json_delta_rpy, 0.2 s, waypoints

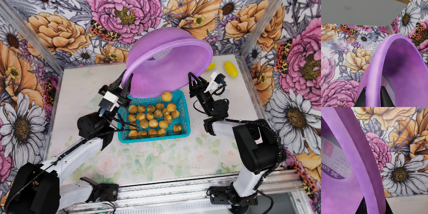R 469 -115 247, 81 48 34, 59 -62 -52, 17. L 345 118 409, 59 -52 61, -37 -85 -36, 18. Camera 45 4 822, 42 2 -91, 2 -100 -1

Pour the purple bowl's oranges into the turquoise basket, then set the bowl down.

{"right": {"position": {"x": 5.3, "y": 2.4, "z": -20.5}, "rotation": {"roll": -3.0, "pitch": 0.9, "yaw": -1.5}, "grip": 0.00}, "left": {"position": {"x": 11.5, "y": 10.2, "z": -27.2}, "rotation": {"roll": 0.9, "pitch": 1.4, "yaw": 5.1}, "grip": 0.00}}
